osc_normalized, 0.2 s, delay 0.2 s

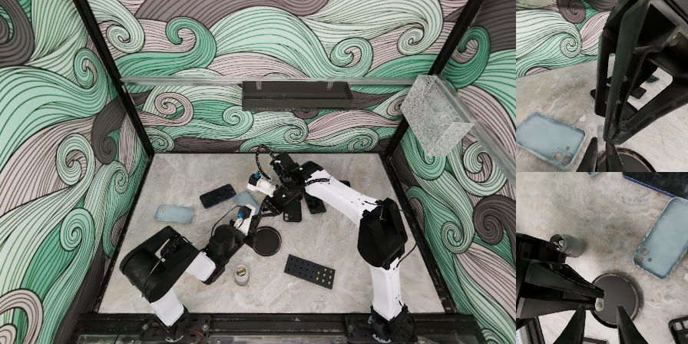R 325 44 152, -6 57 -82, 86 -39 -34, 30. L 313 62 127, 78 -60 -18, -60 -80 6, 10. Camera -135 62 908, 64 0 -77, 0 -100 0

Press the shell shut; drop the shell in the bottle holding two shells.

[0.030, -0.061, 0.128, 0.039, -0.055, -0.037, 0.36, -0.079, 0.038, 0.016, 0.056, 0.067, -0.044, 0.86]
